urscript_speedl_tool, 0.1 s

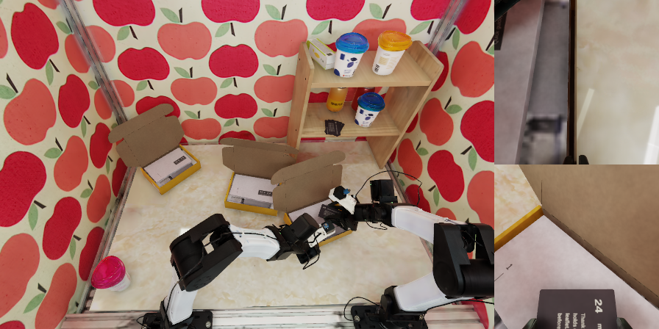R 279 797 452, -73 59 35, 43 0 90, 52. L 214 839 353, 62 74 27, 37 3 -93, 3. Camera 888, -1 77 64, 100 1 0

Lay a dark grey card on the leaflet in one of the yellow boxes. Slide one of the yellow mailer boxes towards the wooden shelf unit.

speedl(in_tool([0.000, 0.000, 0.000, 0.00, 0.00, 0.00]), a=5) # right
rq_move(123) # right
speedl(in_tool([-0.026, 0.002, 0.006, -0.01, -0.07, -0.02]), a=5) # left
rq_move(255) # left
